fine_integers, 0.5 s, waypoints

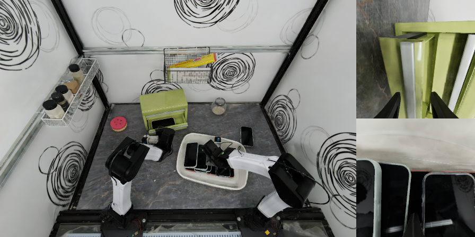R 284 -143 40, 48 -9 -87, -16 -99 1, 0. L 458 157 75, 90 21 -39, 38 8 92, 39. Camera -126 64 887, 64 -1 -77, -2 -100 0
28439,-14343,3981,29803,-2300,7762,0,45808,15700,7504,13529,16887,11319,3920

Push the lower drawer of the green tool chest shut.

28418,-14423,4015,29777,-2292,7764,0,45730,15754,7372,13542,16877,11294,0
